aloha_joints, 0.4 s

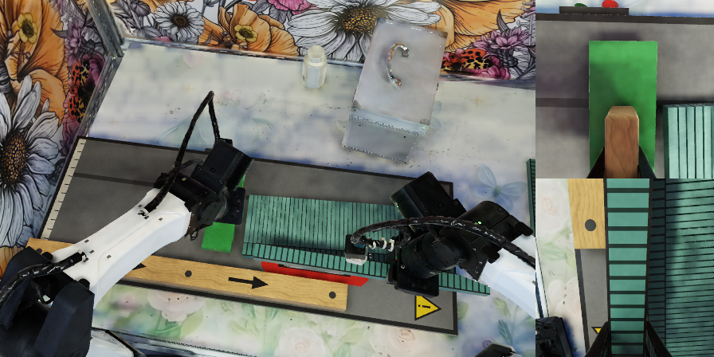R joints 34 71 56 -66 -10 -48, 170 -154 139, 3 23 -97, 99 -13 0, 27. L joints -31 90 57 -36 -9 -23, 308 149 91, 40 -5 -92, -11 -99 1, 20. Camera -37 37 896, 45 3 -89, 3 -100 -2
[-0.533, 1.564, 1.001, -0.635, -0.160, -0.408, 0.21, 0.598, 1.244, 0.982, -1.151, -0.183, -0.833, 0.29]

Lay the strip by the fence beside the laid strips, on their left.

[-0.533, 1.564, 1.001, -0.635, -0.160, -0.408, 0.00, 0.257, 1.088, 0.910, -1.287, -0.233, -1.130, 0.00]
